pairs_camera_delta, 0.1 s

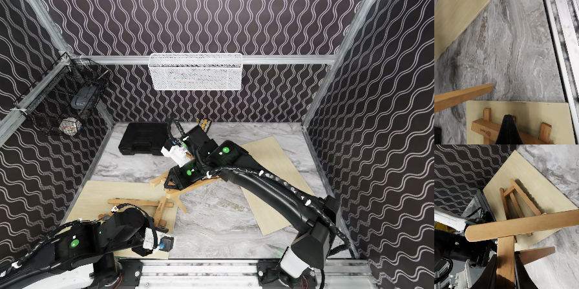R -146 121 579, -75 45 48, 46 -15 87, 18. L -175 286 616, 56 23 79, -12 97 -20, 0. Camera 800, 0 -63 -78

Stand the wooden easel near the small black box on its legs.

R: position x=+0 y=-3 z=+3 rotation rx=+0.0 ry=-1.1 rz=+1.6 grip=-13
